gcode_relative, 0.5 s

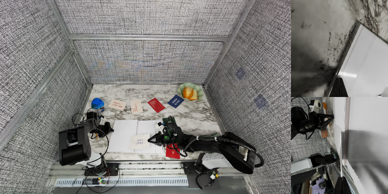R 143 8 93, 7 91 -41, -3 -41 -91, 1. L 247 279 19, 27 -51 -82, 33 -75 57, 0. Camera -141 52 868, 64 -2 -77, -2 -100 2

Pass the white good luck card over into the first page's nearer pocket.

T1 G91 G1 X0.0 Y5.5 Z-4.4 A-10.5 B1.2 C-0.6 S36.3
